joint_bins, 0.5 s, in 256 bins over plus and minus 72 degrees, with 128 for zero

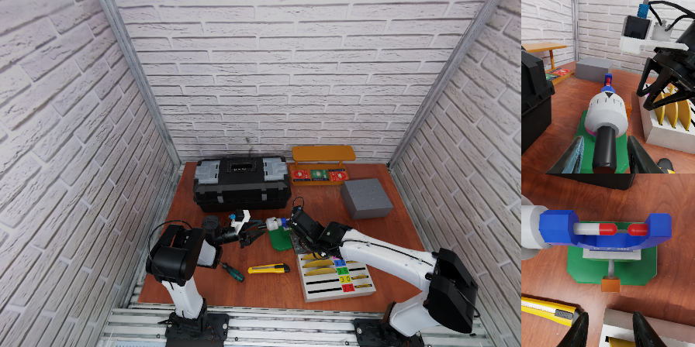R joints 53 90 65 -40 16 30, 260 -36 124, 45 16 -88, 33 -95 -1, 40. L joints -8 102 22 75 64 -1, 298 107 139, 31 -95 -4, -95 -31 10, 39. Camera -91 82 894, 65 3 -76, 3 -100 -2

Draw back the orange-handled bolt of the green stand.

128 128 128 128 128 128 115 128 128 128 128 128 128 114
